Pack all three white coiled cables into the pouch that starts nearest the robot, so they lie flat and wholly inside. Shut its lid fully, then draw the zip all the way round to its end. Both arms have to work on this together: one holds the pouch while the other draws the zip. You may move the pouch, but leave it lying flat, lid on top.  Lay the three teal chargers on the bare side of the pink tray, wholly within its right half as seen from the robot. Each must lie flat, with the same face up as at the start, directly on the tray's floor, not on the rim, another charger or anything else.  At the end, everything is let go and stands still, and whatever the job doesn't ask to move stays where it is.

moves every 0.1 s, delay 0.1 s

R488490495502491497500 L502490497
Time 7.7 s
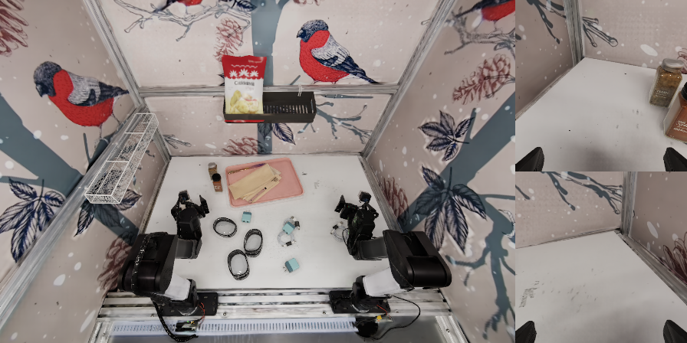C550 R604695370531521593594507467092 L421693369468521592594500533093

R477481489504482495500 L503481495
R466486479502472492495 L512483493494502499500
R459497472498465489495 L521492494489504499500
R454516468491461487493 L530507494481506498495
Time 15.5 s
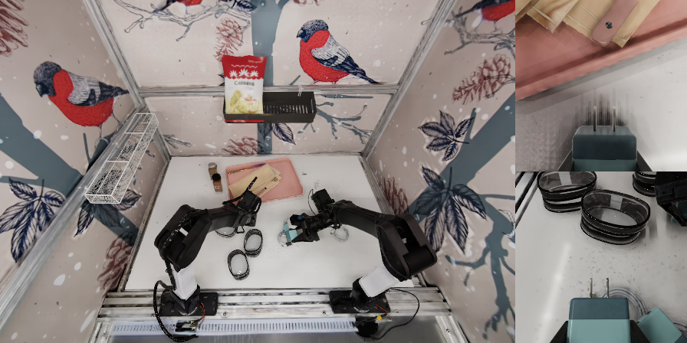C550 R530707342424565492495506600038 L482720362507589545599501483038

R502495598504531498500
R503495599504532498500
R504495600504533498500
R506495600504534498500
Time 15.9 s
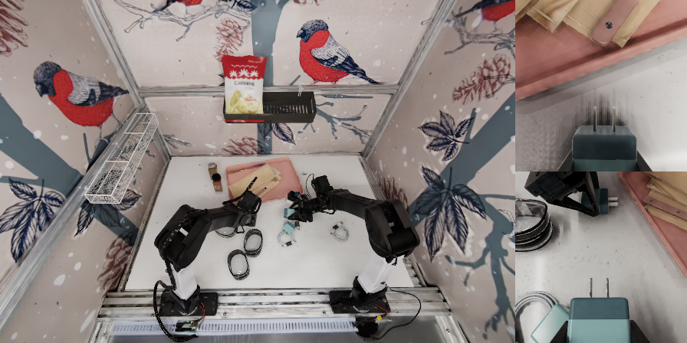C550 R531708368426566513524508597038 L482720362507589545599501483038

R507495601504534497500
R508493601505535497500
R509493601505535497500
R510494600505535498500
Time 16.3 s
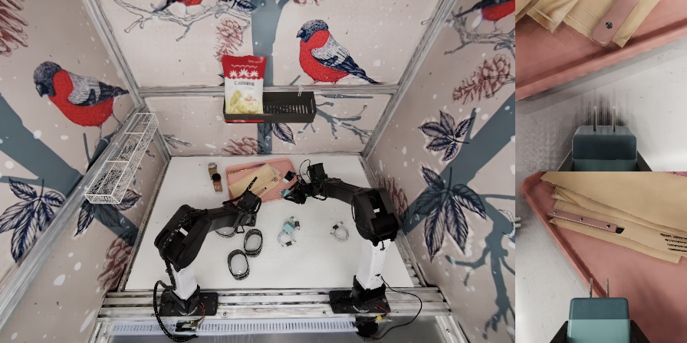C550 R532709392434568531549508587038 L482720362507589545599501483038

R511498599505535498500
R511502596504534497500
R510503589505531497500
R510503581505529498500
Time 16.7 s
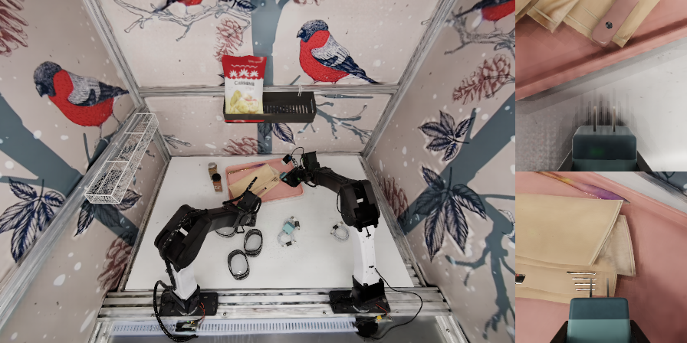C550 R533712420447569549572506569038 L482720362507589545599501483038

R510502561504523498500
R508499546504518498500
R506496528504512498500
R504493518504508498500
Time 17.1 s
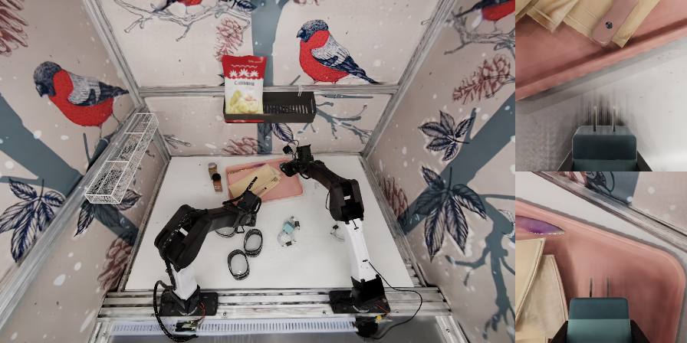C550 R536715437458569559584505554038 L482720362507589545599501483038

R503492511504506498500
R502491511505505498500
R502491512505504498500
R502490512506504498500
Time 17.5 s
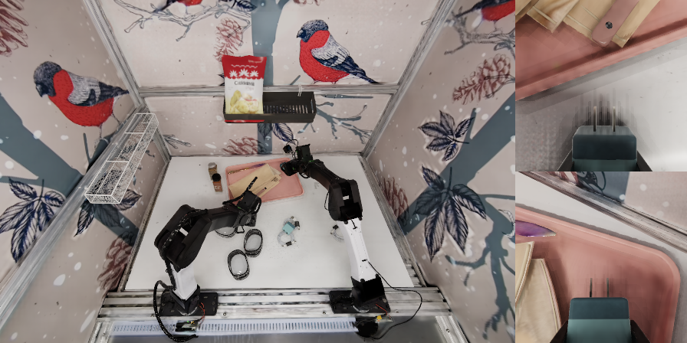C550 R536716437460570559586505551038 L482720362507589545599501483038

R501491511505503498500
R501494507504502499500
R500495506503501500500
R500497503
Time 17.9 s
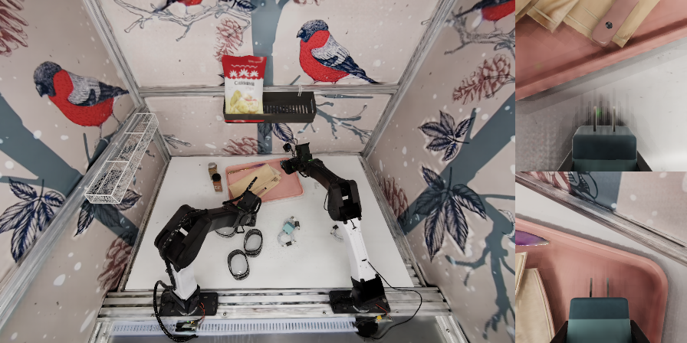C550 R537714440463569563587502549038 L482720362507589545599501483039

R500498502
R499499502
R500499501
hold
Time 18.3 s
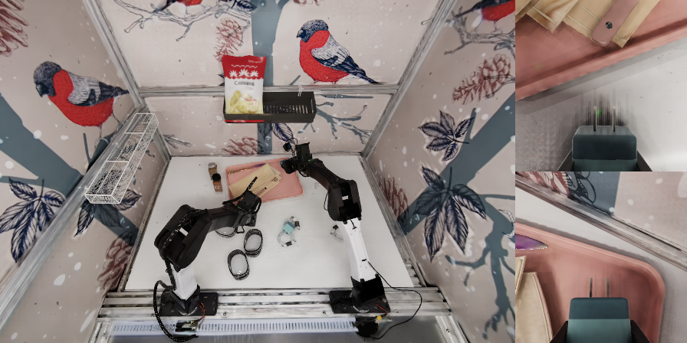C550 R537713440464568564587502548038 L482720362507589545599501483039

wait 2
R498504501
R497508503
R495515506501499500500
R494521507
R494522506
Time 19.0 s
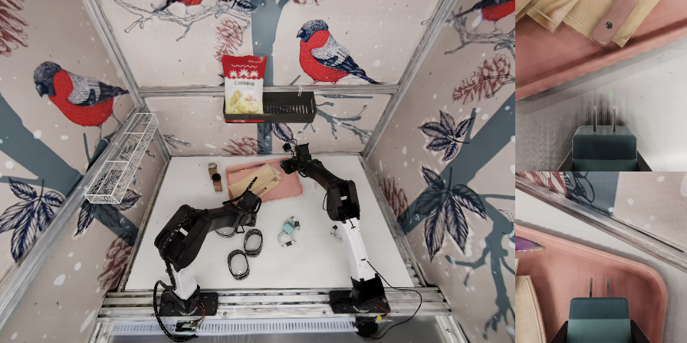C550 R536717442463567564588501548038 L482720362507589545599501483039

R494520504
R495515501
R497513499500498500500
R498513497
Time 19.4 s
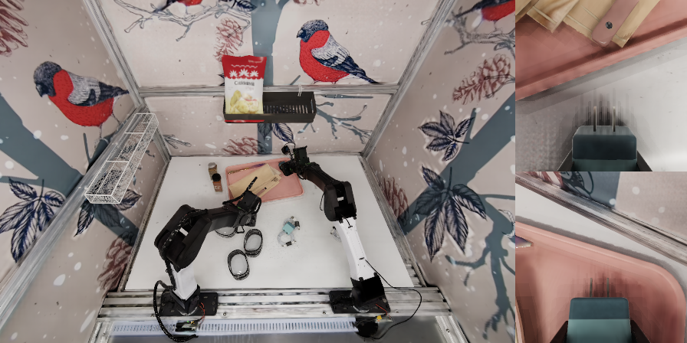C550 R535721444463566565587501549038 L482720362507589545599501483039

R499513496
R499513495497499499514
R499513494497499499514
R499513494497499499509
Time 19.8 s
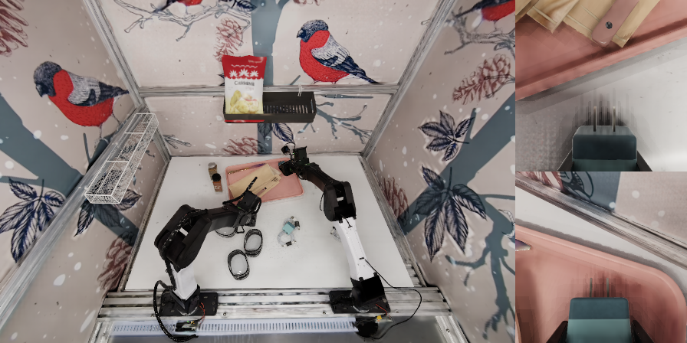C550 R535721445462565566587501549047 L482720362507589545599501483039

R500514494496499498500
R502506492496499498500
R503499490496499498500
R504491490496499499500
R504483489496499499500
R504483490496499499500
R504483490497500499500
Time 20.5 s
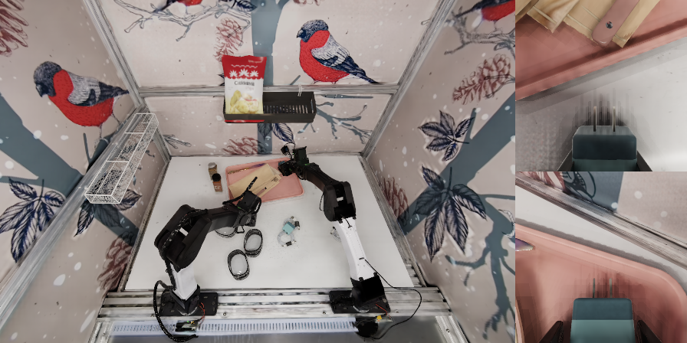C550 R535721444462566565587501549051 L482720362507589545599501483039

R504483492
R504483493
R504483494
R503483494
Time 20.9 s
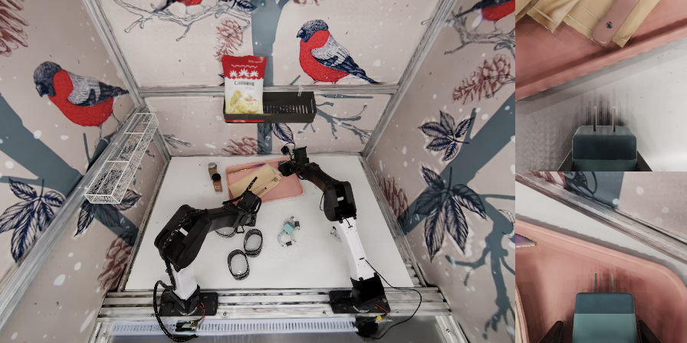C550 R535721443462567564587501549051 L482720362507589545599501483039

R503484496
R502484500
R501486503
R500490503
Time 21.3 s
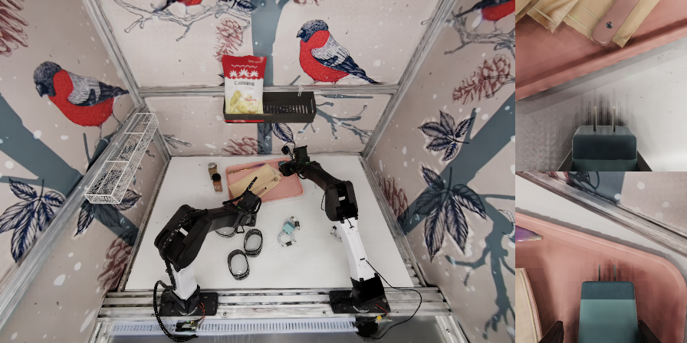C550 R535719441463569562587502549051 L482720362507589545599501483039

R500494502
R500497502
R500499502
R499498502
